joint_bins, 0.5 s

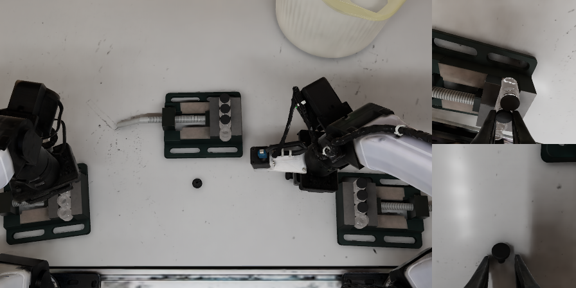R joints 30 91 43 -35 -11 -58, 211 -142 15, 1 24 -97, 100 -2 0, 27. L joints -9 71 41 -60 1 -31, 175 275 67, 0 -1 -100, 37 -93 1, 17. Camera -34 3 878, 33 1 -94, 0 -100 -1

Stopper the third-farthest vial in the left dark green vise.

128 128 129 127 128 128 0 128 125 136 118 128 128 77
